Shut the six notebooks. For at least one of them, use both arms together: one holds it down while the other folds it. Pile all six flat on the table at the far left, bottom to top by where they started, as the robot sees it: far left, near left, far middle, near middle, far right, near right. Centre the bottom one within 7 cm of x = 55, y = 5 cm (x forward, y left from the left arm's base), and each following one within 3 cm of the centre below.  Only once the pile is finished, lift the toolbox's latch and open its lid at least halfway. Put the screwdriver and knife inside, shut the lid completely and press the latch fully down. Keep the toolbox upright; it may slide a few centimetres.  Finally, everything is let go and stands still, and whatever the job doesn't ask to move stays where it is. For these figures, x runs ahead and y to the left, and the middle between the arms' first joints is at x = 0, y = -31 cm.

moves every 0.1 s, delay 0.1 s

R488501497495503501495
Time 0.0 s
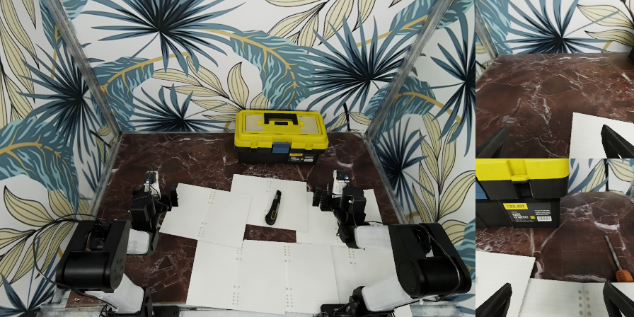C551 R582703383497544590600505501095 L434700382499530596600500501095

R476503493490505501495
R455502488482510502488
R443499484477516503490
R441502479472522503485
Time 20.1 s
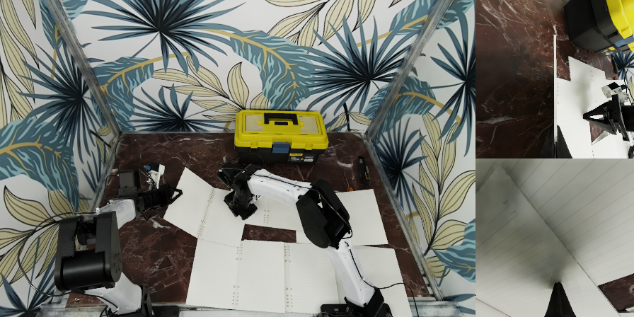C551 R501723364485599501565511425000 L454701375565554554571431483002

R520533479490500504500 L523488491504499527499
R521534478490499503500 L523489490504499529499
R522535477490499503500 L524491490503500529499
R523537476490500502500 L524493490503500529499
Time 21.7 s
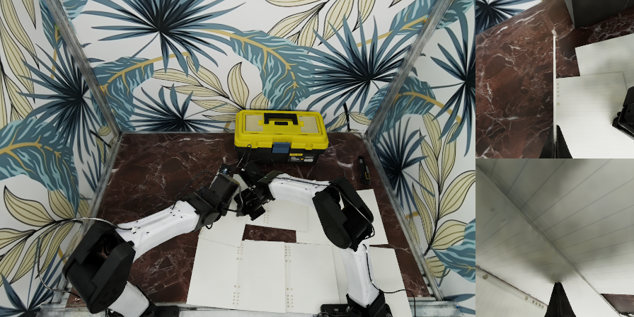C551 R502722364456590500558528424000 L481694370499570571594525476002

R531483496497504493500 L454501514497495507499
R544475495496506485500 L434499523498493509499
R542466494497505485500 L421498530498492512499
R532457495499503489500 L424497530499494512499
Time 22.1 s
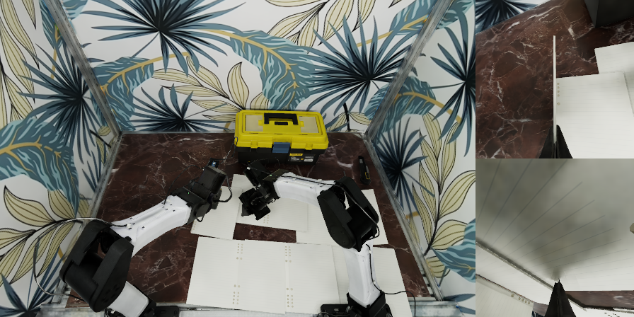C551 R509722364460592498557523421000 L469694376493571570595526483002

R526448493502500494500 L435496532499497510499
R527445487503498495500 L441497537500499509499
R530456468503495491500 L444497543500499508499
R531469450502492486500 L444497546500499507499
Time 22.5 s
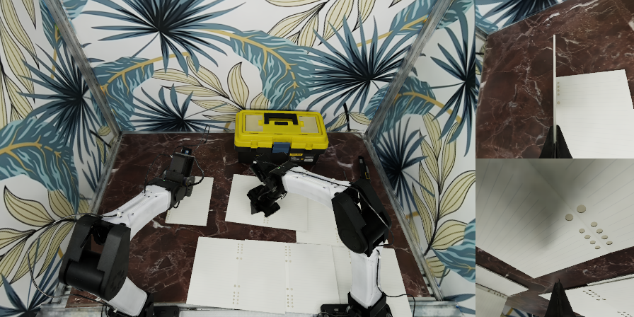C551 R516712361466594498557519420000 L446695387481571568594533492002

R530482436501491482500 L445497547499499507499
R523486431502489480500 L446497548499499507499
R520486433504489480500 L453498543499500506499
R521485437505490481500 L459498538499500506499
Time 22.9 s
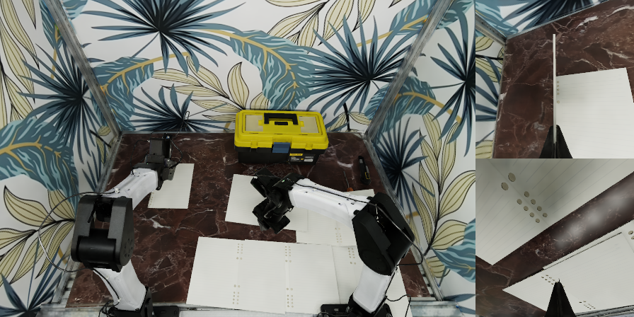C551 R522709342481598495568510427000 L428696403474570567593537498002

R521485450505493483500 L470498528499501505499
R520486461505496485500 L477499522499501504499
R517487479505500490500 L486498512499501503499
R515488490504502493500 L491498506498501503499
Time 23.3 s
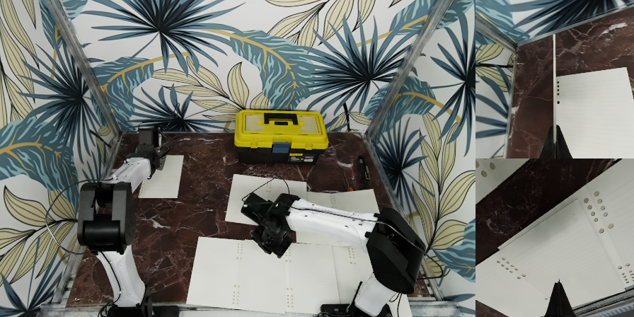C551 R525709326495600496577501436000 L418696412471569567592539499002

R513487497504503496500 L495498502
R510486499503502497500 L495498502
R510486498503501497500 L495498501
R509486498503501497500 L495498501
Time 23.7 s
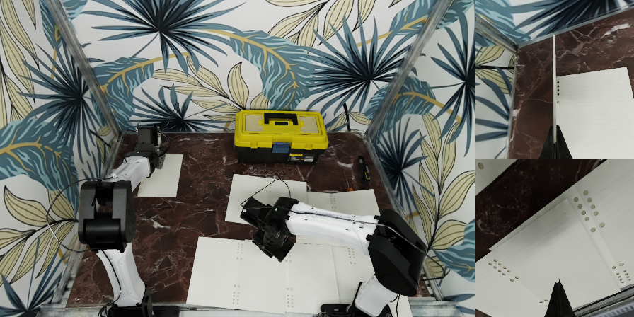C551 R526709325498600497576500435000 L418696413471569567592540498002

R507488498502501498500 L496498500
R504492498 L496498499
R501496499 L497499499
R499497500 L498499499
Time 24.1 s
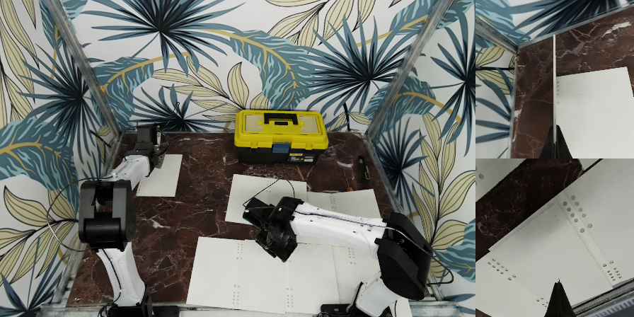C551 R529706324501600499575499434000 L417696413471569566591541497002

R497497502
R497498502
R497499502
hold
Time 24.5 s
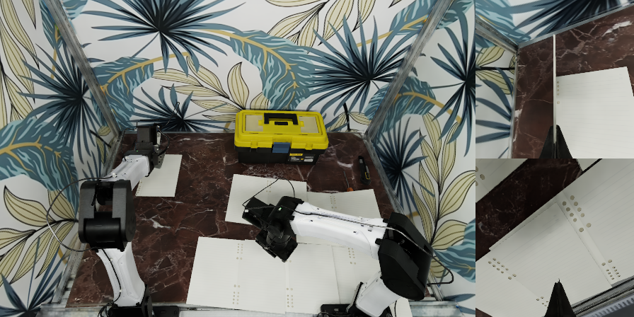C551 R528706324501600499575499434000 L417696413471569566591541497002

hold
L502501500500499503499
L504503500500499506499
L510508500501500511499
L516512501501500516499
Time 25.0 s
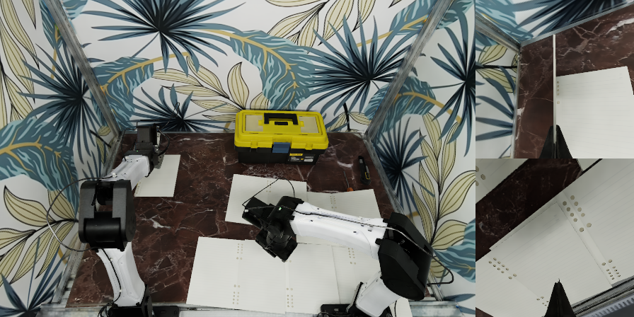C551 R528705324501600499575499434000 L416696413468569565590544498002

L521516501501501519499
L521518502501501520499
L514515500501501514519
L508511499501501508519
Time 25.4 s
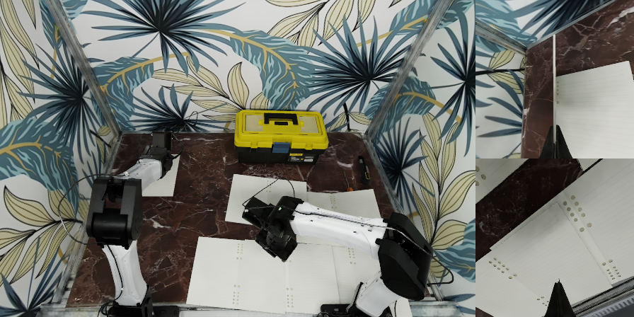C551 R528705324501600499575499434000 L421699413457562565581559497004

L504506499501500504514
L502500502503500502500
L503499502504500501500
L504500502504500500500
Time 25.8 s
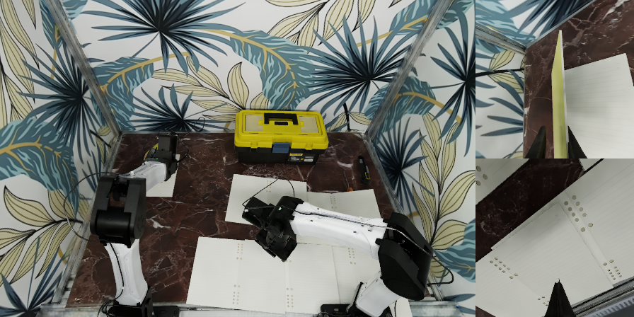C551 R528705325500600499575499434000 L422701413454561565577563495020

L506504502503500500520
L507507501502500500520
L510513501501500500530
L514519500500500499521
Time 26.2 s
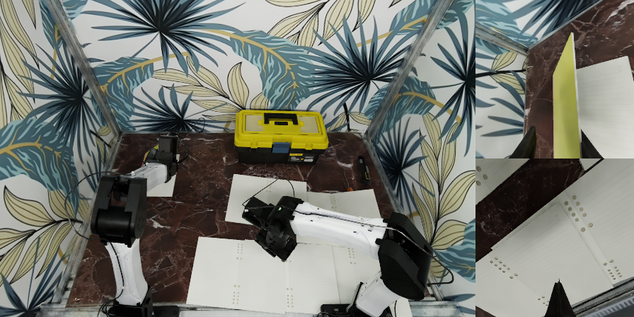C551 R528705325500600499575500434000 L422702413453559566577564497044

L517523500500500499531
L517523499501500498521
L517520499502499498525
L516517500502498498515
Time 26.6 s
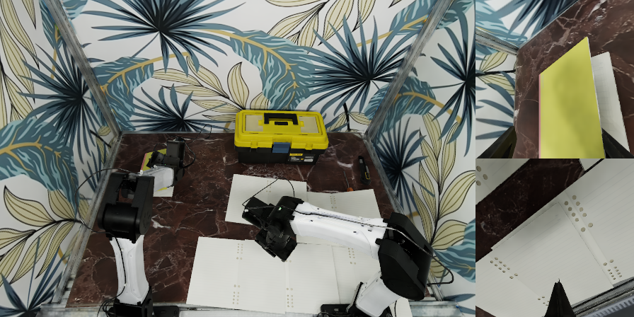C551 R528705325500600499575500434000 L427709413454560565576565495083

L517510501503498498508
L518506501503498498500
L523498501503498498500
L526494502503498498500
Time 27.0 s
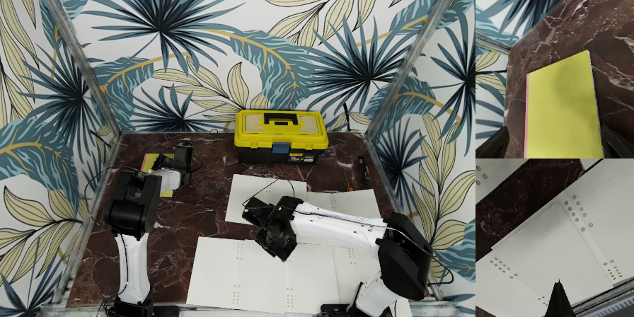C551 R528705324500600499575499434000 L431713412454560566576565495094

L533477492502498498500
L537461481500498498500
L540466458497497494500
L541469442496495489500
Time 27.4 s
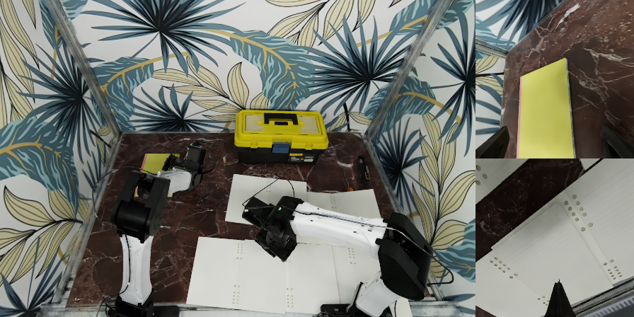C551 R528705324500600499575499434000 L441712411454559566576565494094

L536482428492493484500
L529500417485491481500
R501512500 L523513410478491478500
R501524501 L521517407474492475500
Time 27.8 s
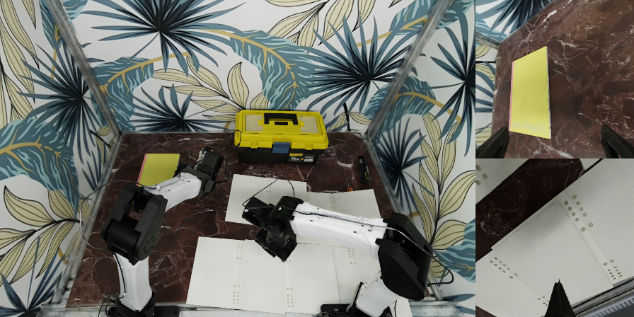C551 R528705325500600499575500434000 L457703392462568562584553493094

R502536501 L520518404471494473500
R504542500499501499500 L520518403469495472500
R502536501 L520519402467498472500
R500529502 L520521402466499472500
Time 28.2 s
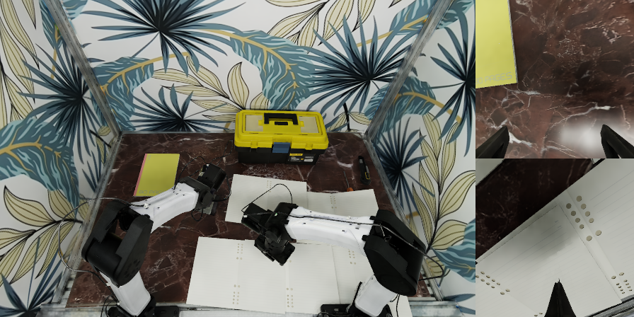C551 R528715324501600498575498434000 L464708367479588543595529486094

R499522502 L519522402465502473500
R501519501 L520521403464504473500
R502516500 L518516417468505477500
R504515499 L516511431473505480500
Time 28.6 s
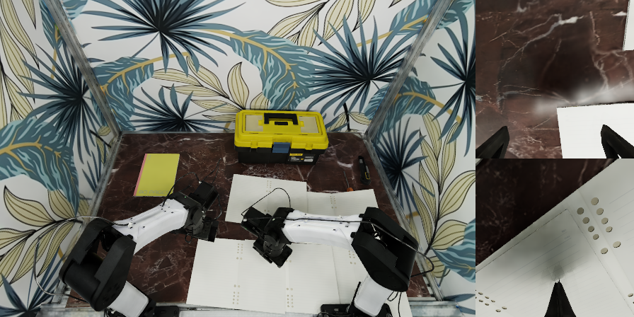C551 R527721325499600500575500434000 L468715341503599515598500479094

R507518497 L512509454481503486500
R509521495 L508510470488502491500
R511523493 L505509482492502495500
R514528491 L504509487495501496500
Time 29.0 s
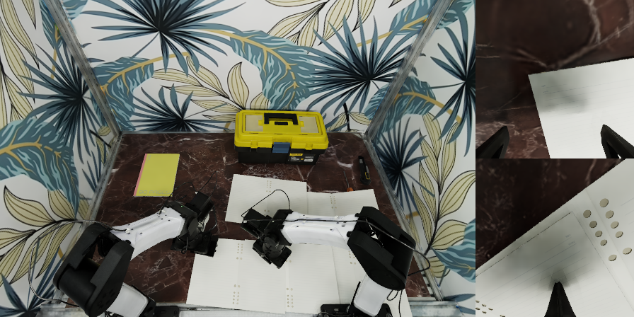C551 R527723325498600500575502434000 L470719329514599500597486479094

R514528492498500497500 L503509489495501498500
R514527492498500496500 L501510488495501498500
R514527491497500495500 L501508489495501498500
R514527492497500495500 L501506488495501499500
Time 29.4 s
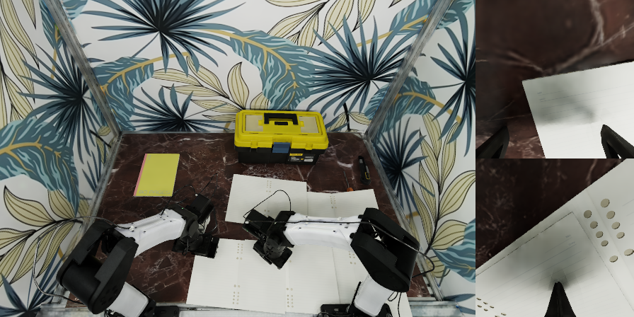C551 R527723325496600502575504434000 L471722329516599500596484478094

R514527492497500495500 L501505488495501499500
R514527491497500495500 L500505488495501499500
R514527491497500495500 L500505488495501499500
R514527492497500495500 L500505488495501499500
R514527492497500495500 L500505488495501499500
R514527492497500495500 L500505488495501499500
R514527491497500495500 L500505488495501499500
R514527491497500495500 L500505488495501499500
R514527492497500495500 L504505489494502499500
R514527492497500495500 L507505491493504500500
R514527492497500495500 L513504491493504499500
R514527491497500495500 L520504491494504497500
R514527491497500495500 L526502491496503494500
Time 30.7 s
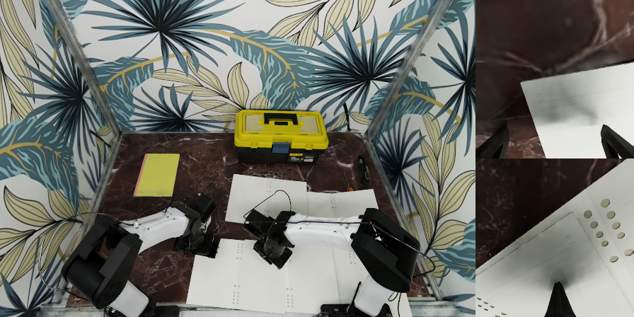C551 R527723325496600502575505434000 L471722329512599497596488477094

R514527491497500495500 L532501491496502492500
R514527492497500494500 L540497494496502486500
R514527492497500494500 L546494497496502481500
R514527492497500494500 L540494497496501482500
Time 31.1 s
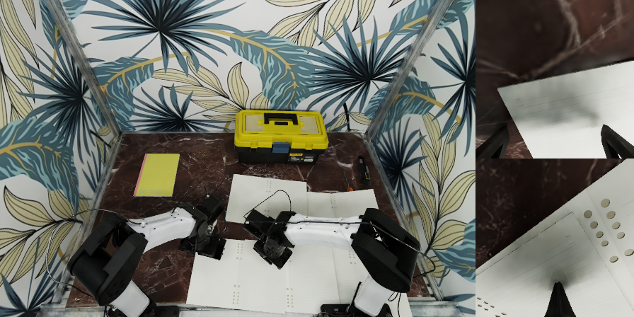C551 R527723325496600502575505434000 L475722329511599498596489474095

R514527492497500494500 L533494497496501484500
R514527491497500494500 L532493497497501484500
R514527492497500494500 L533492498497502484500
R514527492497500494500 L534487499497502483500
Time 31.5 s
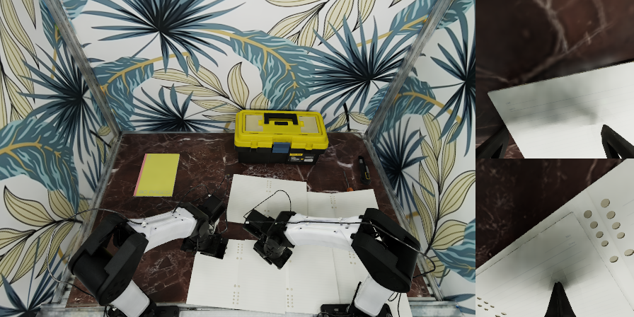C551 R527723325496600502575505434000 L478722329514599498596486474095

R514527492497500494500 L535482499498502483500
R514527492497500494500 L535476500498502483500
R514527491497500494500 L535471500497502484500
R514527491497500494500 L536464501499502484500
R514527492497500494500 L537461501501502483500
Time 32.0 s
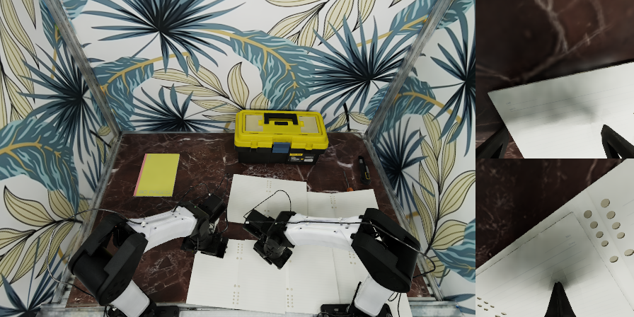C551 R527723325496600502575505434000 L478721330514599498596486476095

R514527492497500494500 L538461500505502482500
R514527492497500494500 L539461501509502481500
R514527492497500494500 L539464500512502480500
R514527491497500495500 L539468498513502480500
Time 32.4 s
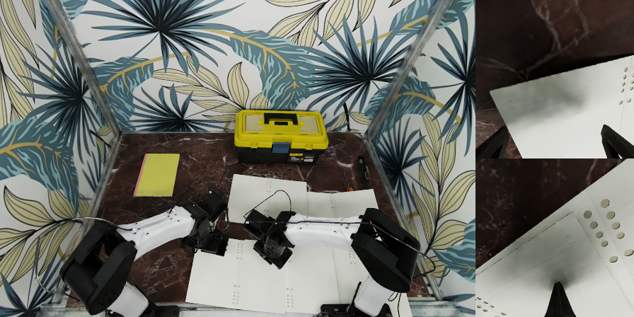C551 R527723325496600502575505434000 L478715330514599501596487476095

R513527491496500495500 L538473496513502480500
R513527491496500495500 L537476496513501480500
R513527491496500495500 L537478495513501480500
R513527491496500495500 L537478494513501480500
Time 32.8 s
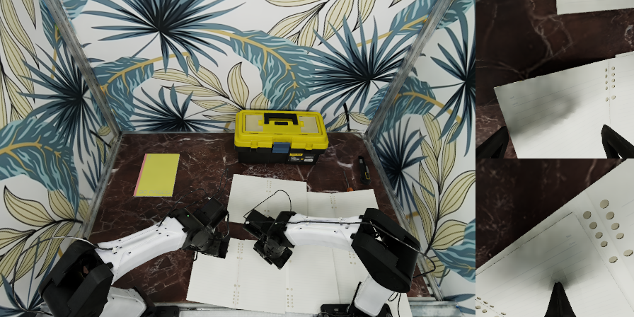C551 R527723325496600502575505434000 L480710330517597519596488475095

R513527491496500495500 L537479493512500480500
R513527491496500495500 L536480492510499479500
R513527491496500495500 L535480491508499477500
R513527491496500495500 L534480490506499476500
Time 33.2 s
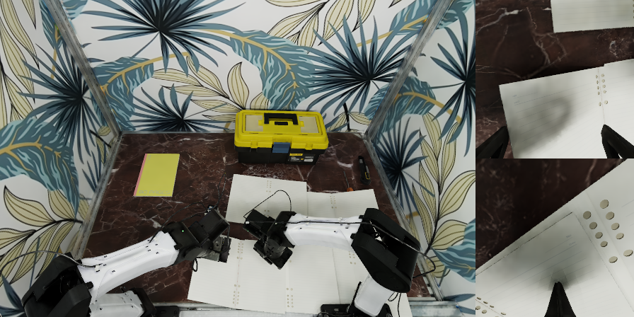C551 R527723325496600502575505434000 L481707330520591535596489475095

R513527491496500495500 L532480490503499473500
R513527491496500495500 L530481489501499472500
R513527491496500495500 L528484488500498470500
R513527491496500495500 L526485488499497469500
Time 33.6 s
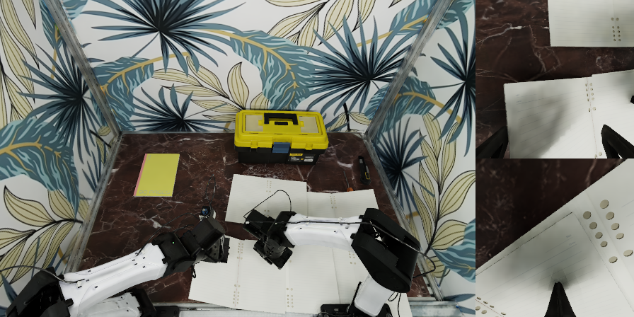C551 R527723325496600502575505434000 L482704330528584546596479480095

R513527491496500495500 L523488486497498468500
R513527491496500495500 L520489485496499467500
R513527491496500495500 L512492487496498469500
R513527491496500495500 L505494490497497470500
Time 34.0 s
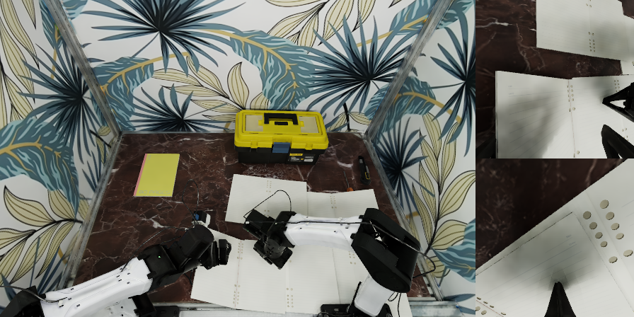C551 R527723325496600502575505434000 L485703327547574549588455484095

R513527491496500495500 L498495497500494472500
R513527491496500495500 L495494501502492474500
R513527491496500495500 L500491502502495481500
R513527491496500495500 L505489502501498487500
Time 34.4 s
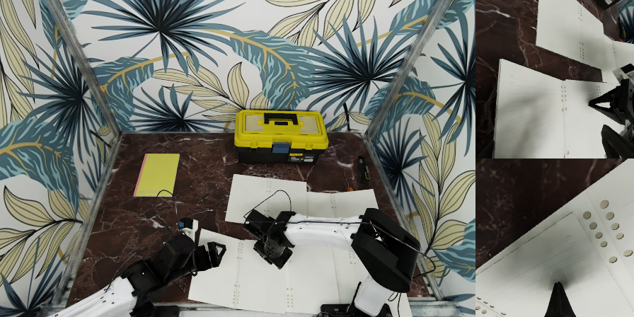C551 R527723325496600502575505434000 L483705326557562553577437490095

R513527491496500495500 L508488501500500491500
R513527491496500495500 L506492500500501494500
R513527491496500495500 L505494499500501495500
R513527491496500495500 L504494499500501495500
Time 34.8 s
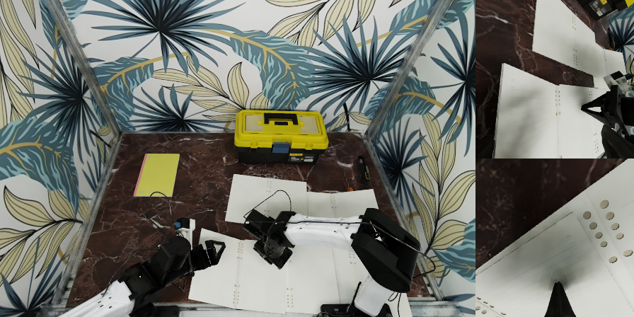C551 R527723325496600502575505434000 L483703327560556556572431491095

R513527491496500495500 L503495499500501496500
R513527491496500495500 L502498498
R513527491496500495500
R513527491496500495500
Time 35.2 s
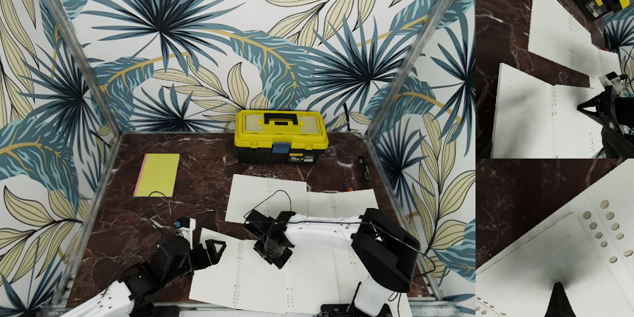C551 R527723325496600502575505434000 L484702327562555556570429491095

R513527491496500495500
R513527491496500495500
R513527491496500495500
R513527491496500495500
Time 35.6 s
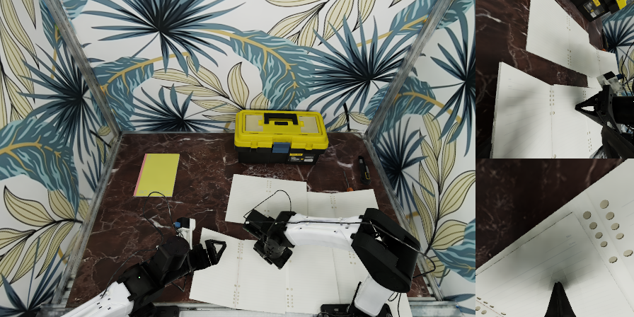C551 R527723325496600502575505434000 L484701327563554556569428491095

R510519494497500496500 L501504509501495501500
R506511497499500498500 L502507517503491501500
R506512496 L501507516503491501460
R506512496 L500500512504494499460
R506512496 L501491509505496497460
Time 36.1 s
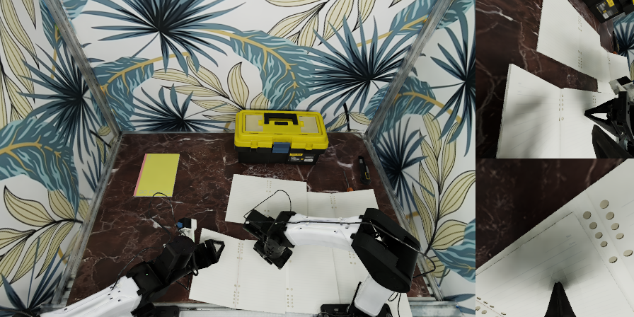C551 R527723325496600502575505434000 L484706329558557558572431496066

R506512496 L502489507505497497460
R506512496 L501493505503498499460
R506512496 L501493504504499499460
R506512496 L502493503504500500460
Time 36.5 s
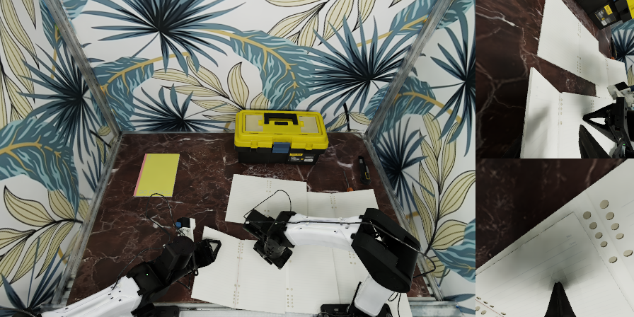C551 R527723325496600502575505434000 L484705330557556560571430497049

R503494498499500499500 L499486506504500501490
R501476500500500500500 L496479508503501502490
R503465500 L490465513503501504490
R507458500 L486456515501502506460
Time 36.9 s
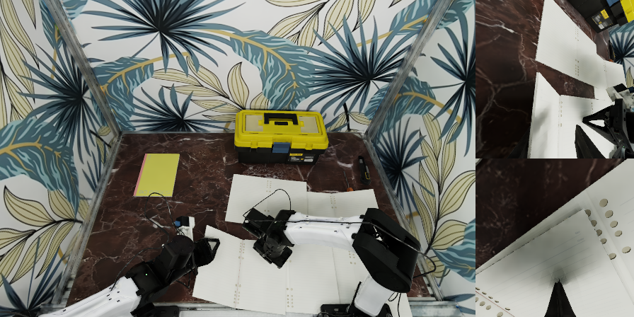C551 R526720326496600502575505434000 L483701332557553563571430495026

R521464509502499497500 L478451515498502512491
R532473518503498492500 L472453512494503517500
R500500500500500500500 L500500500500500500500
R500500500500500500500 L500500500500500500500
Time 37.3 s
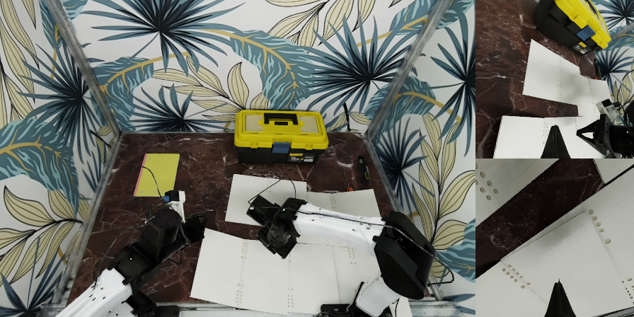C551 R529710330495600505574507433000 L479677343553546571572432490000

R496502496 L501521493495501501500
R503502499 L494493504497497500500
R502502499 L496489503
R502502499 L497497499
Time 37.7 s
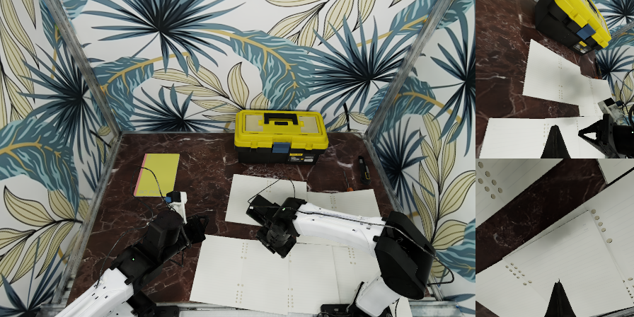C551 R527710330494600505575508435000 L480681342554547570573432489000

R502502499 L497499499
R502502499 L497500499497499500500
R502502499 L497501499497499501500
R502502499 L498503498497500501500
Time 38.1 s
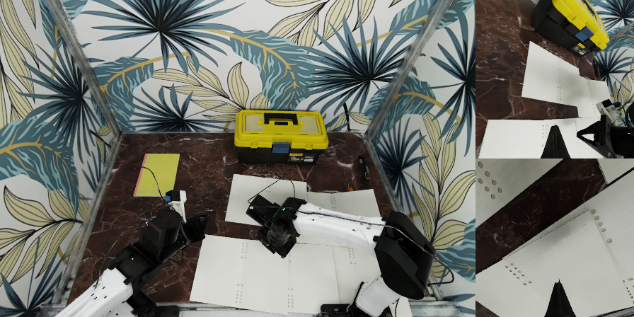C551 R527710330494600505575508435000 L480680342554546570573432489000

R502502499 L499504498497500501500
R502502499 L499503498
R502502499 L501505498
R502501499 L503508498500501500500
